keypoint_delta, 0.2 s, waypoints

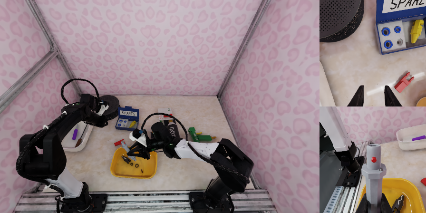R -124 648 281, -94 27 -20, -12 28 95, 17. L -316 705 482, 19 92 35, 95 -8 -29, 30. Camera 828, 2 75 66, 100 -3 0

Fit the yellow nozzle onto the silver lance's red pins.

R500500500498504516502495484 L565516528527477525523478540
